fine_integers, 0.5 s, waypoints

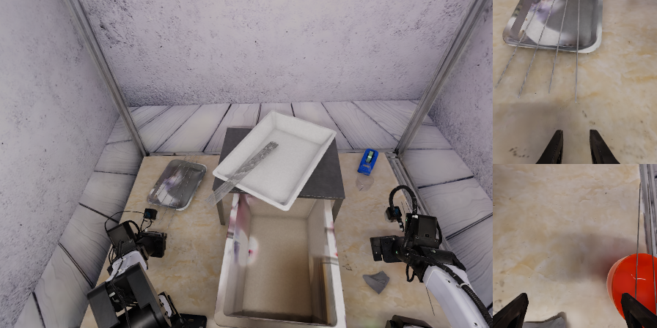R 259 -332 98, 57 -6 -82, 10 -98 14, 95. L 256 407 52, 74 -5 -67, -6 -100 1, 25. Camera -150 43 883, 67 9 -74, 9 -100 -4
25890,-33239,9778,28928,2161,9044,9500,25648,40686,5221,28401,-733,12517,2484

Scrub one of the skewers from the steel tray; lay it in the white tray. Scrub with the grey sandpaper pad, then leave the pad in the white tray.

19080,-31904,9732,30676,4951,4480,9500,26223,40558,6069,28144,-1256,12776,2387
